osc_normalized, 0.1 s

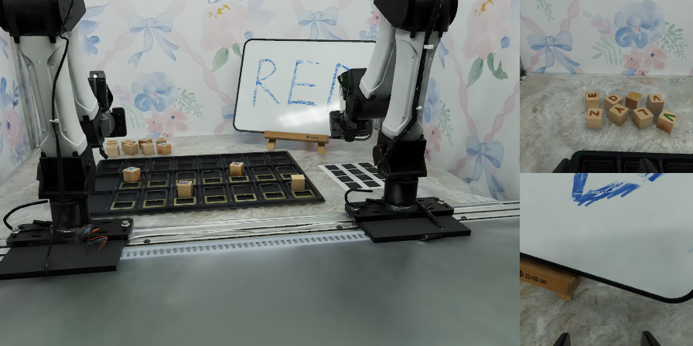R 369 -319 92, 89 -16 -44, -14 -99 7, 47. L 358 290 141, 99 2 -14, 2 -100 1, 46. Camera -756 90 373, 93 -15 -32, -16 -99 0

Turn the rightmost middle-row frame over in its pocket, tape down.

[-0.038, 0.033, 0.097, -0.046, 0.055, 0.051, 0.29, -0.074, -0.092, 0.115, -0.079, -0.062, -0.103, 0.42]
